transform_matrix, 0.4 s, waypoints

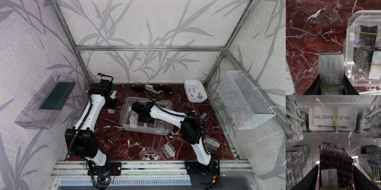R 304 37 67, 29 -5 -96, -15 -99 1, 66. L 343 274 187, 30 -4 -95, -14 -99 0, 36. Camera -120 76 883, 63 -1 -77, -1 -100 1
right matrix: 0.946 -0.148 0.287 0.304 -0.140 -0.989 -0.050 0.037 0.291 0.007 -0.957 0.067; gripper: 0.066
left matrix: 0.945 -0.139 0.297 0.343 -0.133 -0.990 -0.041 0.274 0.300 -0.001 -0.954 0.187; gripper: 0.036

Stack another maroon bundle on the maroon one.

right matrix: 0.948 -0.158 0.275 0.302 -0.148 -0.987 -0.058 0.027 0.280 0.014 -0.960 0.121
left gripper: 0.023
